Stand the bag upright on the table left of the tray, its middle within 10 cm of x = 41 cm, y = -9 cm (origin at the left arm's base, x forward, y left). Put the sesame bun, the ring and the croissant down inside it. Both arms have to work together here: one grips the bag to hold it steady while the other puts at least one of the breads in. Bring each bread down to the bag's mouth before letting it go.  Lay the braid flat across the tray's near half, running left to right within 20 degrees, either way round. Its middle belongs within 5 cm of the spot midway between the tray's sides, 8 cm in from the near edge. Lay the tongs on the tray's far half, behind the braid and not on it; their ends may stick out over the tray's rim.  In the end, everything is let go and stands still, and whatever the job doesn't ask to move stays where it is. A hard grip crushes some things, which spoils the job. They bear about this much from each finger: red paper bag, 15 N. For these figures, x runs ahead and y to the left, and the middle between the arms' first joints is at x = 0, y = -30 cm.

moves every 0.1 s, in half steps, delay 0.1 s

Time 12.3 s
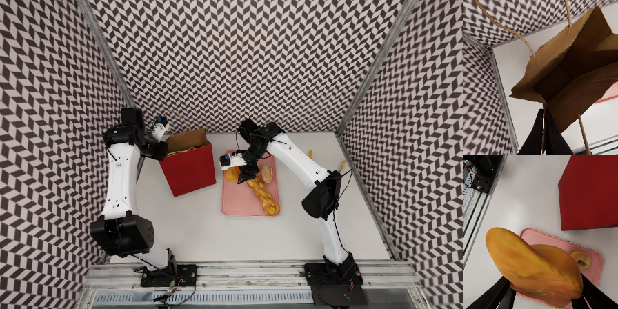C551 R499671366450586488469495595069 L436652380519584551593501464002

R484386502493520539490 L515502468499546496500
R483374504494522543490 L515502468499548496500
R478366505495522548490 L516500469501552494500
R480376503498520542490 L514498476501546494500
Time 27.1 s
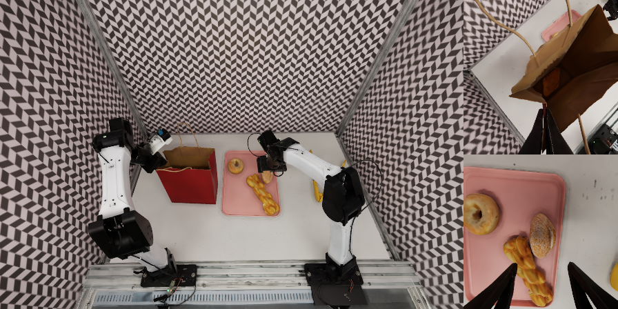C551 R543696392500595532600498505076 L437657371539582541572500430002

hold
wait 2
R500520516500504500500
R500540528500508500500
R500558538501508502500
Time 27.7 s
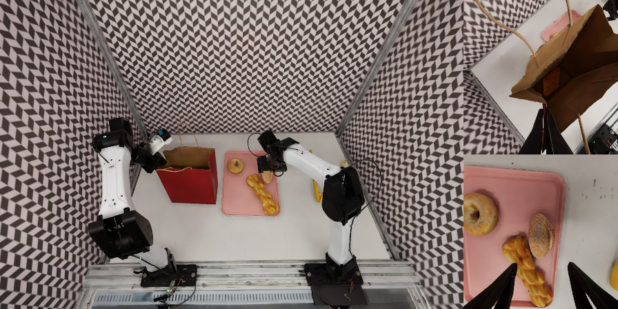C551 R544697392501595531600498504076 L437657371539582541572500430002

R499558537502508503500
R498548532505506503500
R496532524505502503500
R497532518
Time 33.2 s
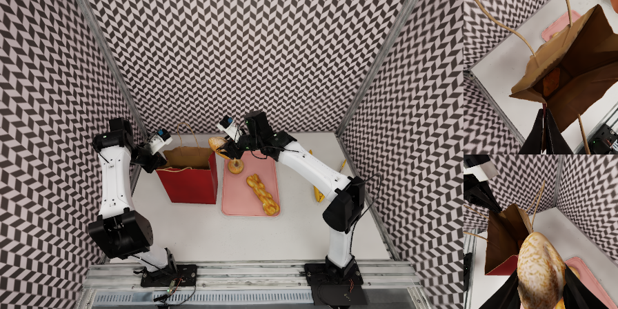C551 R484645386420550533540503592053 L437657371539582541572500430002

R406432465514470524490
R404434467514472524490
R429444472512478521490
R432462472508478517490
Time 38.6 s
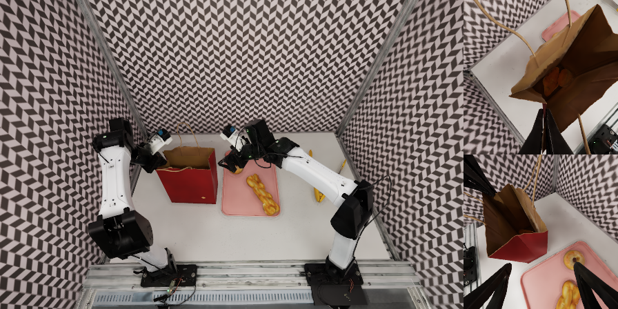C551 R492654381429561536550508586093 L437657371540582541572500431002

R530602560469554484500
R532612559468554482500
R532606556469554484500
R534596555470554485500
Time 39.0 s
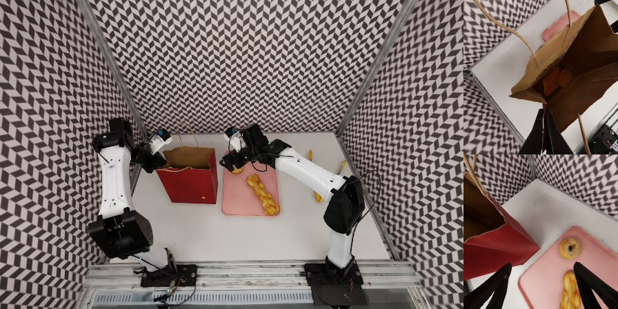C551 R495667388443570542569514571093 L437657371540582541572500431002

R534584555473554486500
R535582557473556486500
R538586554473556486500
R539586548472552484500
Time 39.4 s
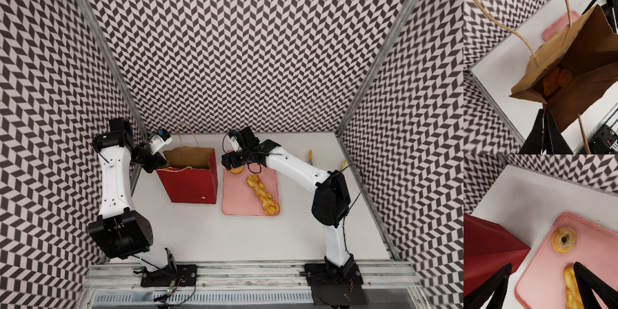C551 R499680395458579545585517550093 L437657371540582541572500431002

R540582540473548486500
R536570533476540486500
R531550519483530488500
R528544516486524488500
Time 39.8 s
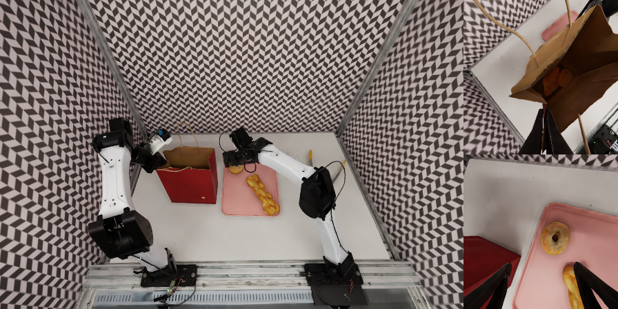C551 R503690401471585544594517530093 L437657371540582541572500431002

R526542513487522490500
R524542514487520490500
R524544514487520490500
R526544513487518490500
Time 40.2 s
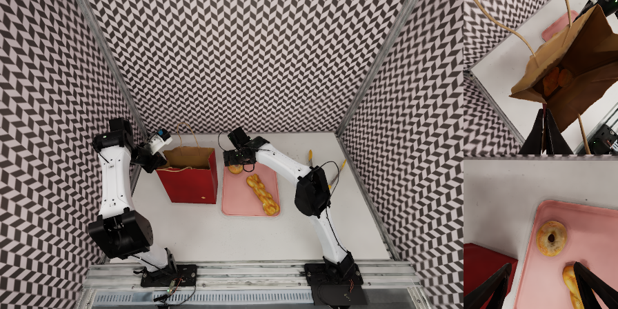C551 R504693403476587543596516521093 L437657371540582541572500430002

R524542511490516490500
R524540511490516490500
R523538513490516490500
R520532509491512492500
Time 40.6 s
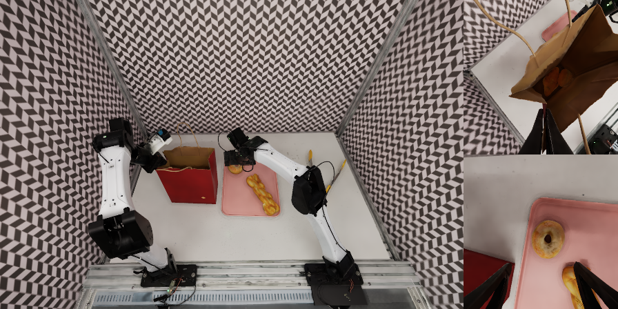C551 R505696404480589541598515515093 L437657371540582541572500430002

R521530507491510492500
R520526502493508491500
R518524503494506492500
R517524502494506492500
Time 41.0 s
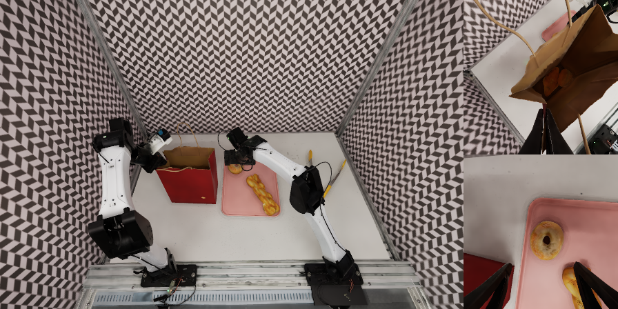C551 R506697405481589541598515512093 L437657371540582541572500431002

R517526502494504492500
R514522502495504494500
R511514501496502495500
R506504501
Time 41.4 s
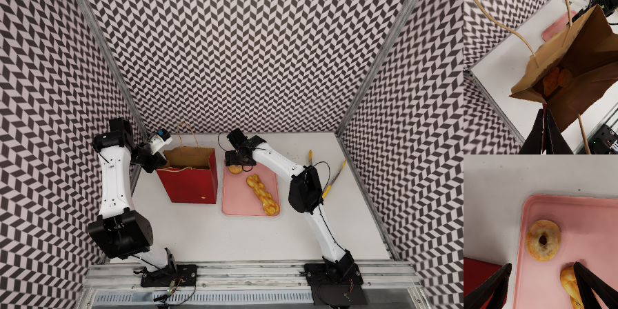C551 R508700405484591539599512510093 L437657371540582541572500431002

hold
hold
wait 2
R493518508504506502500
R488538514508512501500
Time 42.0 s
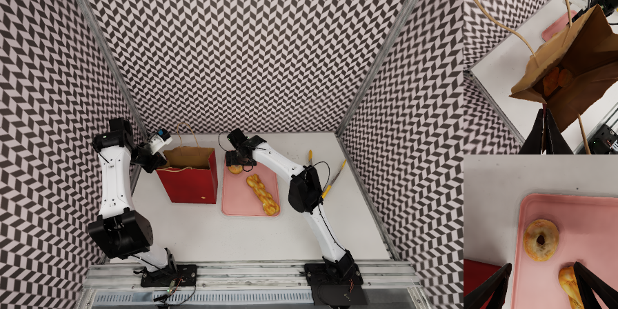C551 R508700405485591538599512510093 L437657371540582541572500431002

R486558524508512501500
R487572526504508499500
R485568522
R487548516
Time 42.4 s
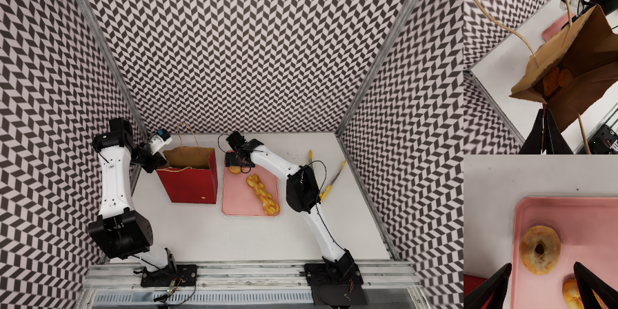C551 R508707409488590541599511505093 L437657371540582541572500431002

R488528517
R488512520507502505500
R486510521507502505500
R489512519505500503500
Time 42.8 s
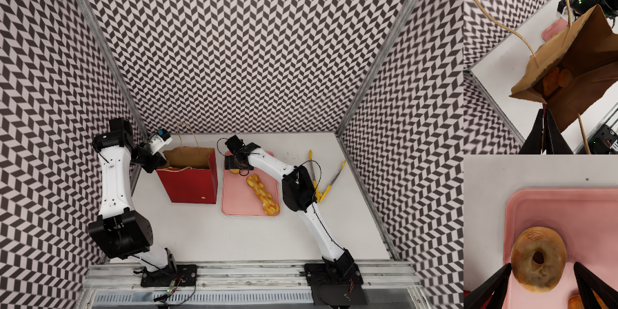C551 R507714410489591541599511504093 L437657371540582541572500431002

R490516516
R493516513
R491516515
R493512513
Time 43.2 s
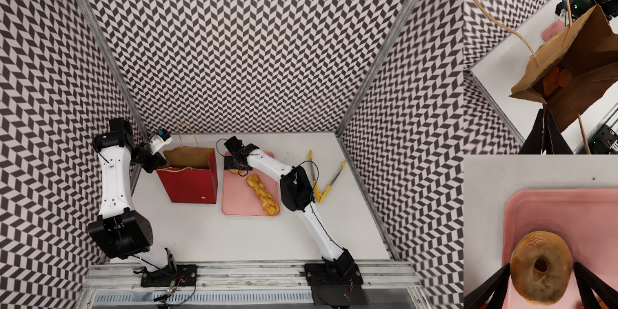C551 R506716411488590541599511504093 L437657371540582541572500431002

R493506511
R496502508
R497502505
R497502505
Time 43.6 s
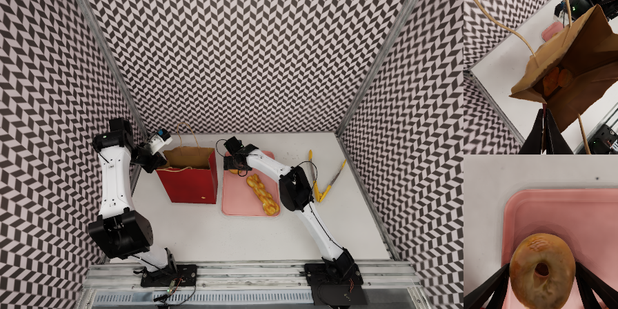C551 R505717412488590542599511504093 L437657371540582541572500431002

R497504505
R500504503
R500504500
hold
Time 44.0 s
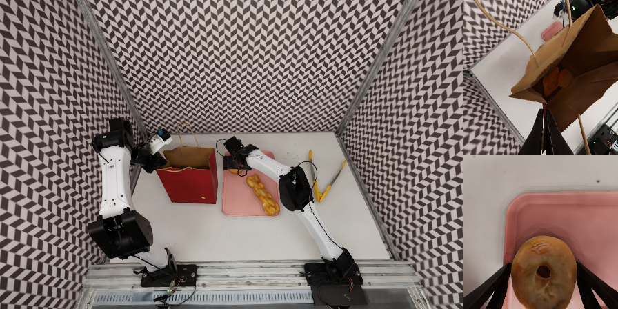C551 R505717413487589543599512504093 L437657371540582541572500431002

R500504497
R500504497
R500504497
R500504497
R500504497
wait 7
R502502499499500498473
R502502499499500498473
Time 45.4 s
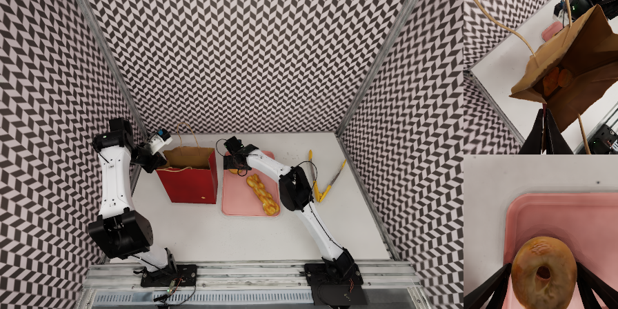C551 R505717413487589543599512505087 L437657371540582541572500431002

R502502499500500500485
R502500499500500500491
R502500499500500500491
R502500499500500500491
R505472491
R510444484
R510410474501494502490
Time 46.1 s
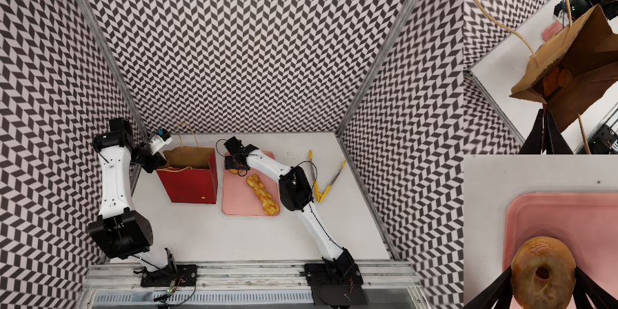C551 R505717413487589543599512505076 L437657371540582541572500431002

R510376464505490503490
R500352464517476509490
R488338469528464516490
R472338471533456519490
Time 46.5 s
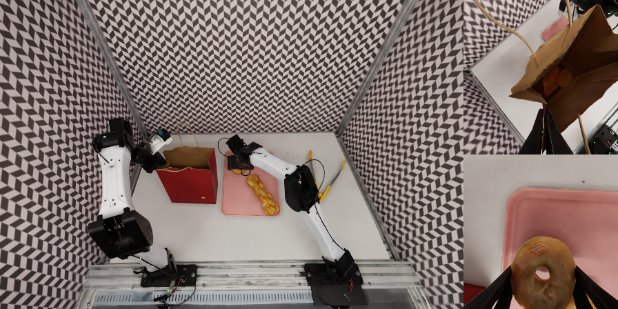C551 R509709407488590541599509510076 L437657371540582541572500431002

R458342477537450524490
R451348477539448523490
R453352473539446523490
R453348471540446524490
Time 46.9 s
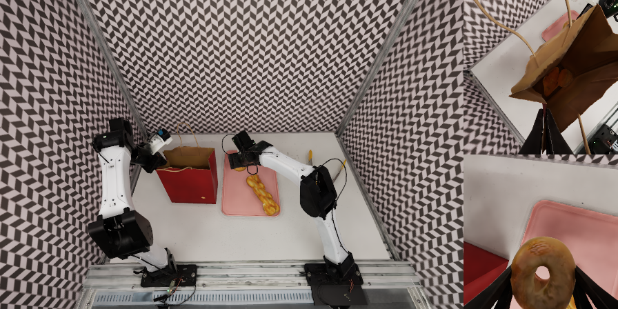C551 R507694403474585547594512532076 L437657371540582541572500431002

R454344468540446524490
R455342467540446524490
R456340464540446524490
R458344460538444526490
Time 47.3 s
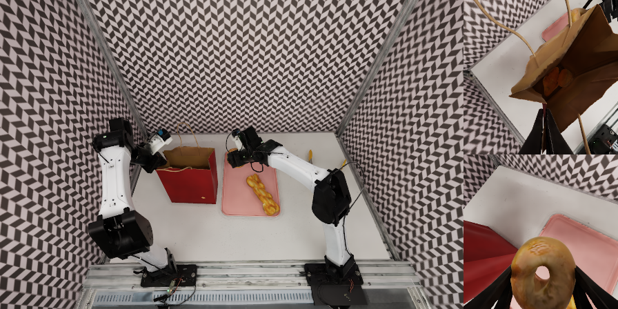C551 R502679399457576549583512554076 L437657371540582541572500431002

R459346456537444524490
R459352456537444524490
R461354454539444523490
R455354457540444524490
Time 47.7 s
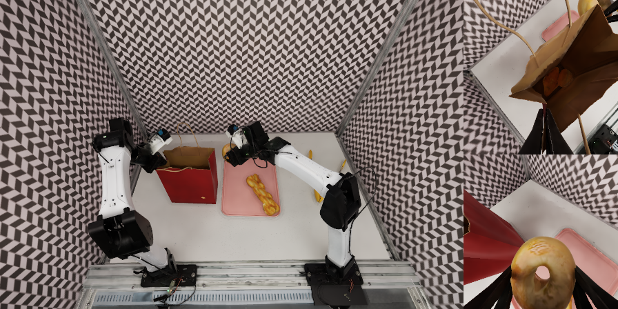C551 R497666393441568544566509574076 L437657371540582541572500431002

R449348456542444528490
R460364466536458525490
R450370463530464528490
R435374457524466530490
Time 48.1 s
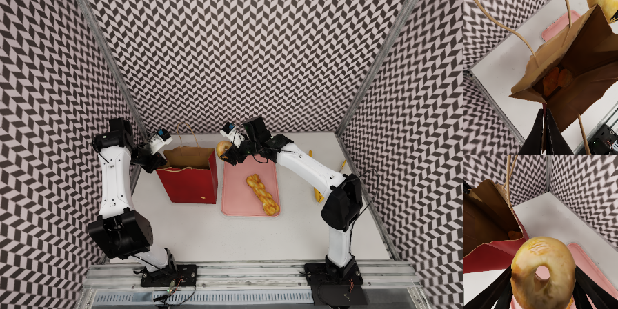C551 R491657389429560537549503587076 L437657371540582541572500431002

R420372451522464531490
R404396451517464530490
R401430456512464524490
R402450461507468522490
